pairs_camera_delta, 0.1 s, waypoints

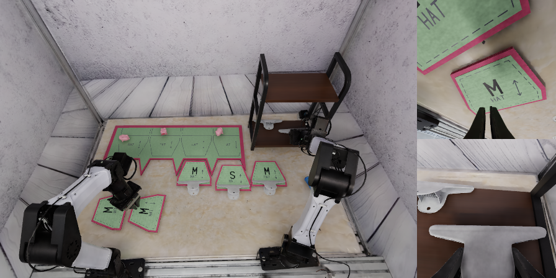R 412 -25 1037, -2 -20 98, 100 -7 1, 50. L -283 259 858, 19 68 71, 52 -68 52, 4. Camera 892, -3 -62 -79

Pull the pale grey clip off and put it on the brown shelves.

R: position x=-2 y=-21 z=+28 rotation rx=-1.5 ry=-0.1 rz=+0.7 grip=-15 | L: position x=+0 y=+0 z=+0 rotation rx=-0.2 ry=+0.1 rz=-0.2 grip=-1
